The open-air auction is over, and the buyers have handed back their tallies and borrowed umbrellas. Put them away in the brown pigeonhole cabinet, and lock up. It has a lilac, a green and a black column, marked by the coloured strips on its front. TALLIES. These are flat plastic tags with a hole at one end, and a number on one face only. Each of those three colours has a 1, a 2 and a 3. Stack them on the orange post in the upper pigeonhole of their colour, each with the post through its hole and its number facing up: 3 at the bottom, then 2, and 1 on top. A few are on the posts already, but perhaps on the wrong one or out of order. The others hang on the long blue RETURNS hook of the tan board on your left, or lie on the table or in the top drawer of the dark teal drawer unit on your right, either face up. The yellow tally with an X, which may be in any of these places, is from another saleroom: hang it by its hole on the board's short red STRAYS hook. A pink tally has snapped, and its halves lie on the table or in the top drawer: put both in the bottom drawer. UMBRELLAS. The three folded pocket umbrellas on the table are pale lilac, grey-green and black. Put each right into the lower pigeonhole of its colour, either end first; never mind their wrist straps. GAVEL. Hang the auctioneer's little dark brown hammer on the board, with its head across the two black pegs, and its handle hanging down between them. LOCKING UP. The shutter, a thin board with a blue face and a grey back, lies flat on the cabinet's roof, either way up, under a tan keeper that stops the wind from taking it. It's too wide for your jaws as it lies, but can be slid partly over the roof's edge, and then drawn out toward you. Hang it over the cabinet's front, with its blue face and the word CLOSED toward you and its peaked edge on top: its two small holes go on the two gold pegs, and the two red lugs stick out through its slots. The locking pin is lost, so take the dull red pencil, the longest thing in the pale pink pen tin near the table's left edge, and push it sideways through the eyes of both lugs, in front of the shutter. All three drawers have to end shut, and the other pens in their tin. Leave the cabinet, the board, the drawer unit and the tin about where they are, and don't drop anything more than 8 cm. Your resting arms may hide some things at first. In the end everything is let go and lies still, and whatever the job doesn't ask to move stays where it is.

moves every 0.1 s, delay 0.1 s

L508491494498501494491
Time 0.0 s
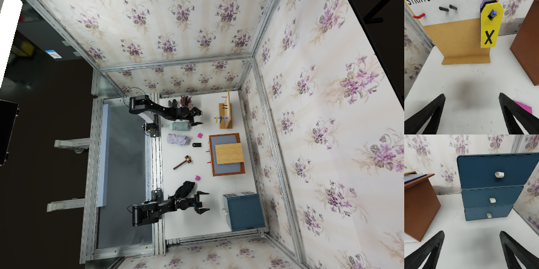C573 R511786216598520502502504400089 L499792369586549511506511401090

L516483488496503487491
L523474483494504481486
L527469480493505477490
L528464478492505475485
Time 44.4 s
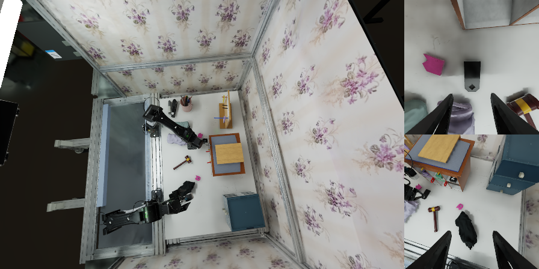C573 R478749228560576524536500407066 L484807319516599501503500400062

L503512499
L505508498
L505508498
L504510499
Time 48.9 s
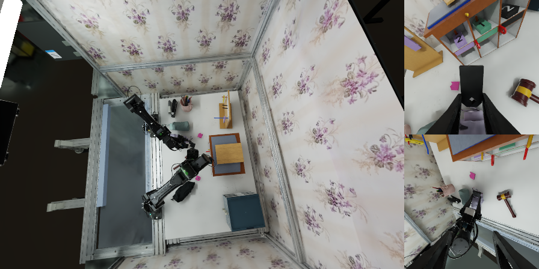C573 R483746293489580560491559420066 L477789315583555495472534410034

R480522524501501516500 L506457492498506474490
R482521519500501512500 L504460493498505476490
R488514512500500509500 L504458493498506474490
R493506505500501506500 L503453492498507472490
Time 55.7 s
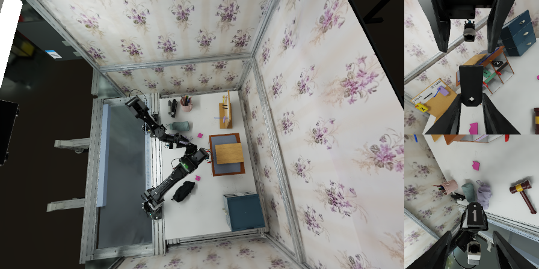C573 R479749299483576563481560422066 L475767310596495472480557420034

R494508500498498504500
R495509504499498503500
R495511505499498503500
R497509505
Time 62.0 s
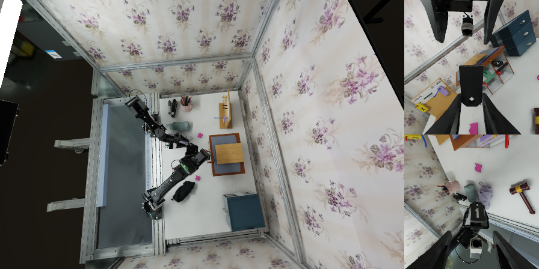C573 R479748298484576563481560422066 L475767310596495472480557420034

R493515503497498504500
R494517505497498504500
R496514505498499503500
R498511504
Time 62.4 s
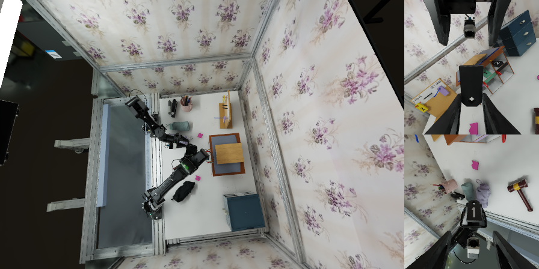C573 R478750299481577561481559421066 L475767310596495472480557420034

R499510503
R499508502
R499507502
R498507502
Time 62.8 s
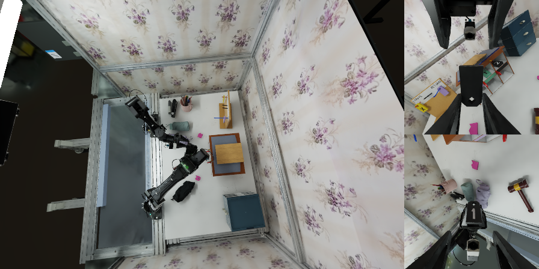C573 R478751299481577561481558421066 L475767310596495472480557420034

R498506502
R499505501
R500504501
R501504500
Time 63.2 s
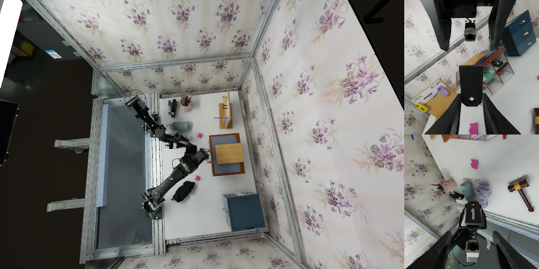C573 R477752299480577561480558421066 L475767310596495472480557420034

R501503500
R501503500
R501502501
R501502501
R501502501
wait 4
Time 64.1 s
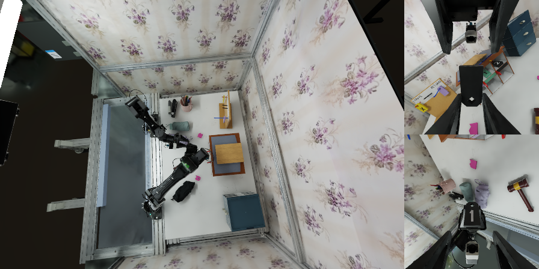C573 R477752300480577560480557420066 L475767310596495472480557420034

hold
R498504504
R497508507
R497511510
R497510508
R498508507
R499509506
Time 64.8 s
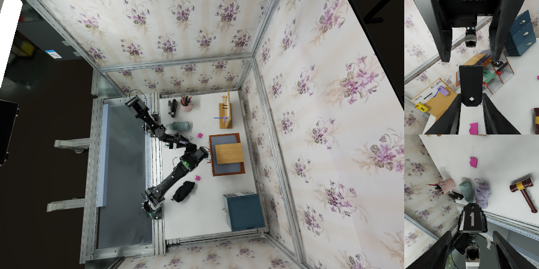C573 R476755302479577561480557420066 L475767310596495472480557420034

R498509506
R498507507
R499507507
R499506505
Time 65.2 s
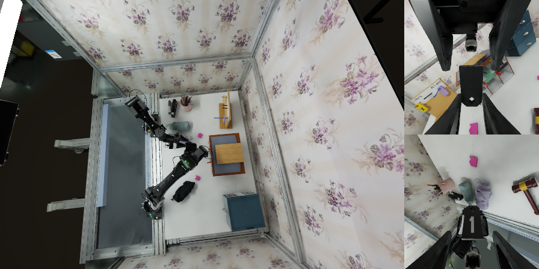C573 R476757304478577561480557421066 L475767310596495472480557420034

R500505502
R501504501
R501502500
R500502499
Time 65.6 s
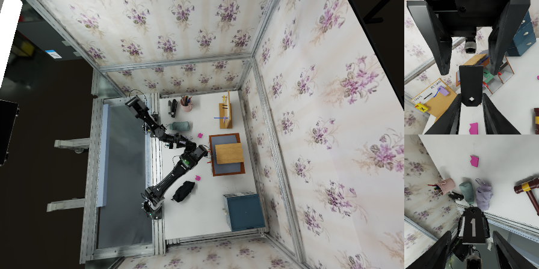C573 R475758305479576561480558421066 L475767310596495472480557420034

R500503499
R500502499
hold
R500497499
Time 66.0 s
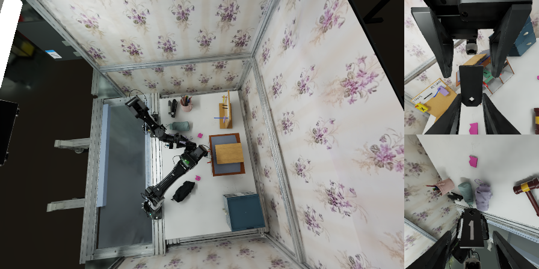C573 R475759305479577560479557420066 L475767310596495472480557420034

R500497499
R500497499
R499497499
R499497499
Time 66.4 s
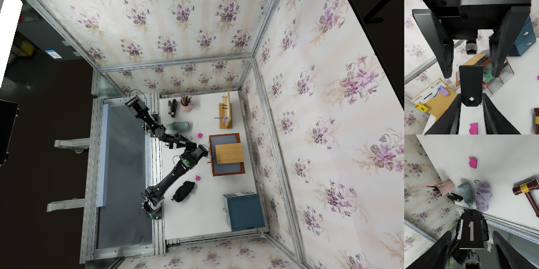C573 R476760305479577560480557420066 L475767310596495472480557420034

R499497499
R499497499
R499497500
hold
hold
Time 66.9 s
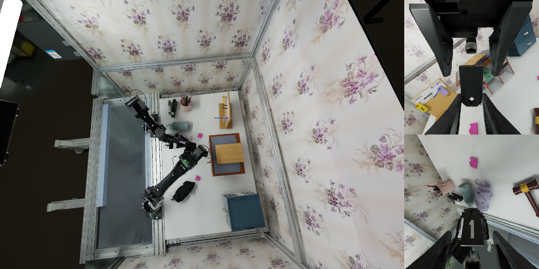C573 R476759305480577560480557420066 L475767310596495472480557420034

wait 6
R503491492
R505481485
R507472478
R509467474
R504483481
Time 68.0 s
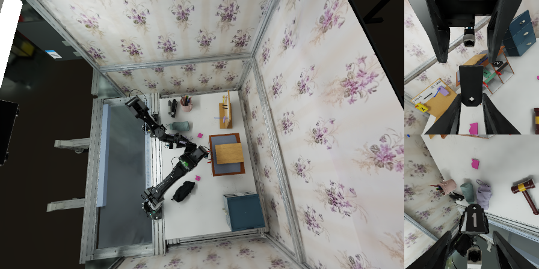C573 R478751301483577562481559422066 L475767310596495472480557420034

R497499491498498504500
R493512499497497505500
R494514503498497504500
R494516505499497504500
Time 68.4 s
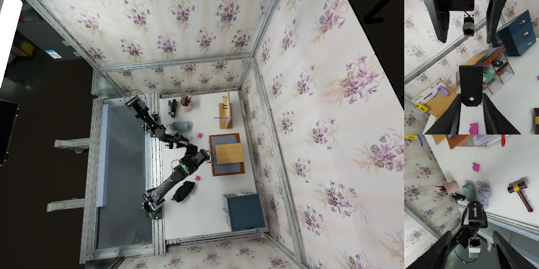C573 R479748298483577562480559422066 L475767310596495472480557420034

R496513504499498503500
R499508504
R501503504
R501503503
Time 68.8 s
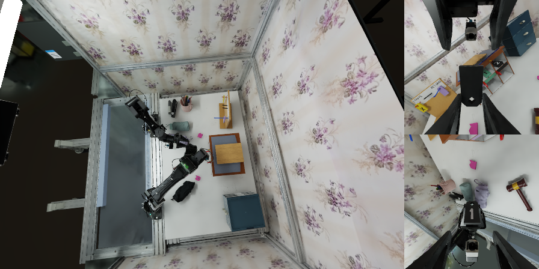C573 R477751299481578560480557420066 L475767310596495472480557420034

R500503503
R500503502
R500503502
R500503502
R500504502
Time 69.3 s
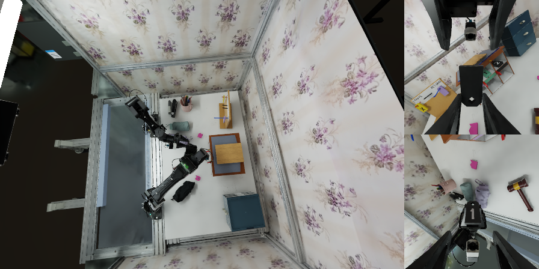C573 R477751299481577561480558421066 L475767310596495472480557420034

R501504501
R501504501
R501504501
R501504500
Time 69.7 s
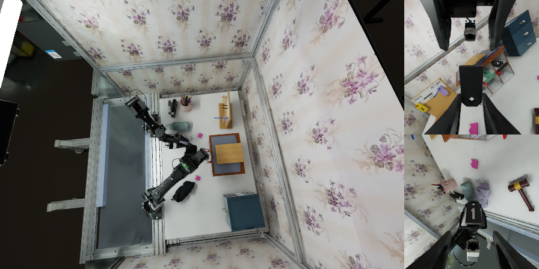C573 R477751300480577561480558421066 L475767310596495472480557420034

R501502500
hold
hold
R498505504
R497510507
